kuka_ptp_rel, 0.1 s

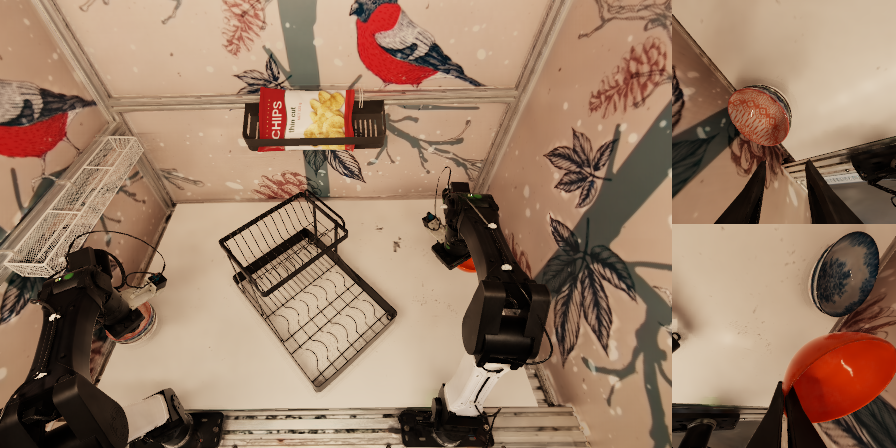R joints -5 101 92 -73 12 -33, 350 -369 172, 10 -21 -97, 45 -86 23, 5. L joints 28 70 59 -65 -6 66, 202 435 161, 14 23 -96, -59 -76 -26, 39. Camera -107 -75 882, 64 1 -77, 0 -100 -2

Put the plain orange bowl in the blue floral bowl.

R: PTP_REL {A1 -0.64, A2 3.24, A3 5.00, A4 -1.52, A5 -0.45, A6 -3.06}
R: GRIP(0.0)
L: GRIP(39.1)
